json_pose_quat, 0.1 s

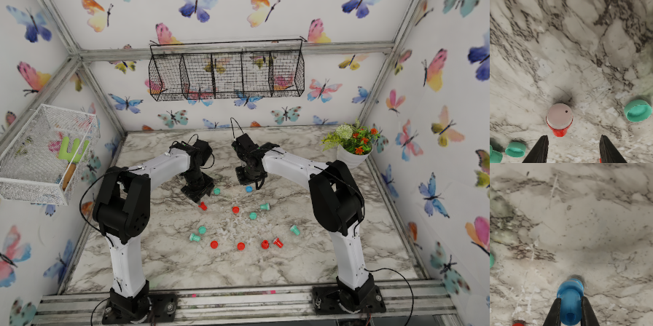R 404 -28 72, 34 14 -93, 31 -95 -3, 17. L 340 142 50, -5 -8 -100, 74 -67 2, 47. Camera -101 -6 808, 62 -1 -78, -4 -100 -1
{"right": {"position": [0.404, -0.028, 0.072], "rotation": [0.045, -0.970, -0.152, -0.183], "gripper": 0.017}, "left": {"position": [0.340, 0.142, 0.050], "rotation": [0.026, 0.913, 0.407, -0.037], "gripper": 0.047}}

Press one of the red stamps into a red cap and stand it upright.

{"right": {"position": [0.395, -0.034, 0.066], "rotation": [0.029, -0.973, -0.163, -0.162], "gripper": 0.000}, "left": {"position": [0.336, 0.152, 0.053], "rotation": [0.001, 0.922, 0.387, -0.008], "gripper": 0.048}}
